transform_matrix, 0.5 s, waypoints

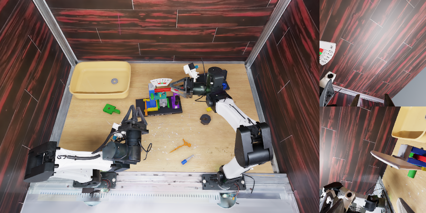R 357 -60 276, 13 99 -9, 28 -12 -95, 62. L 209 92 340, 99 2 12, -11 57 82, 28. Camera -137 -15 981, 49 2 -87, 2 -100 -1
right matrix: 0.950 0.285 0.125 0.357 -0.094 -0.123 0.988 -0.060 0.297 -0.951 -0.090 0.276; gripper: 0.062
left matrix: 0.055 -0.109 0.993 0.209 0.823 0.568 0.017 0.092 -0.566 0.816 0.121 0.340; gripper: 0.028

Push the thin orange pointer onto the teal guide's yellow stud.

right matrix: 0.862 0.488 -0.140 0.309 0.290 -0.246 0.925 -0.072 0.416 -0.838 -0.354 0.254; gripper: 0.048
left matrix: 0.054 -0.109 0.993 0.209 0.824 0.566 0.018 0.092 -0.564 0.817 0.120 0.339; gripper: 0.029
